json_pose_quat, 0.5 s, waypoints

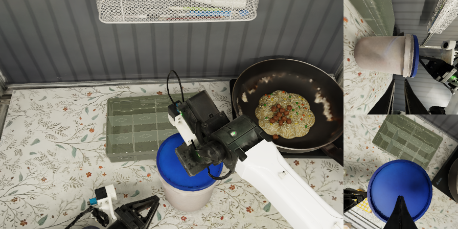R 366 -39 217, 36 25 -90, 58 -82 0, 0. L 275 47 147, 73 -68 -10, 8 -7 99, 19. Camera -5 -8 921, 56 2 -83, 1 -100 -1
{"right": {"position": [0.366, -0.039, 0.217], "rotation": [0.068, -0.928, -0.296, -0.216], "gripper": 0.000}, "left": {"position": [0.275, 0.047, 0.147], "rotation": [0.616, 0.680, 0.297, 0.264], "gripper": 0.019}}

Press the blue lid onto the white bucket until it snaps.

{"right": {"position": [0.366, -0.039, 0.218], "rotation": [0.071, -0.927, -0.297, -0.219]}, "left": {"position": [0.275, 0.047, 0.165], "rotation": [0.634, 0.663, 0.290, 0.273], "gripper": 0.020}}
